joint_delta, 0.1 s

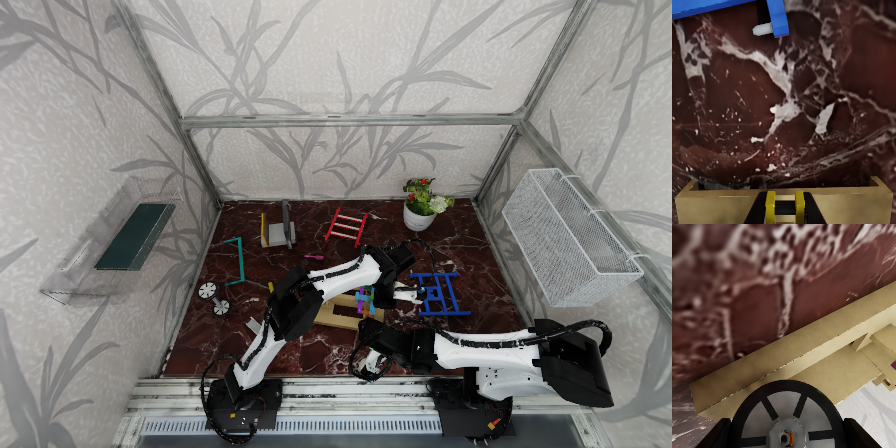R joints 72 76 32 -14 26 -96, 159 -46 65, 57 33 -75, 17 85 50, 63. L joints -57 129 107 -57 11 43, 240 -111 58, -5 -25 -97, -98 19 1, 18. Camera -119 46 888, 64 1 -77, 0 -100 -1

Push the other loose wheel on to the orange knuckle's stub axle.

R497502499504504499489 L500500500500500500493
